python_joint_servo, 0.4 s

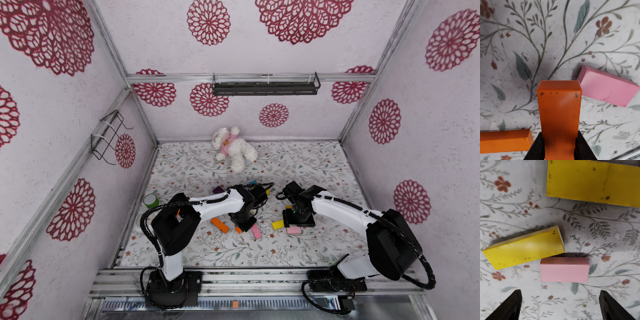R joints 32 85 51 -55 -1 33, 202 -174 62, 2 2 -100, 0 -100 -2, 72. L joints -52 106 72 -56 1 -7, 203 48 54, 0 0 -100, -71 -70 0, 28. Camera -128 52 887, 64 0 -77, -1 -100 -1
right.servo_j([0.565, 1.490, 0.894, -0.955, -0.018, 0.571])
right.gripper.move(0.072)
left.servo_j([-0.901, 1.854, 1.258, -0.983, 0.011, -0.116])
left.gripper.move(0.028)

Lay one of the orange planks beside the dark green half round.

right.servo_j([0.497, 1.521, 1.036, -1.096, -0.011, 0.135])
right.gripper.move(0.054)
left.servo_j([-0.787, 1.841, 1.391, -1.136, 0.008, 0.199])
left.gripper.move(0.022)
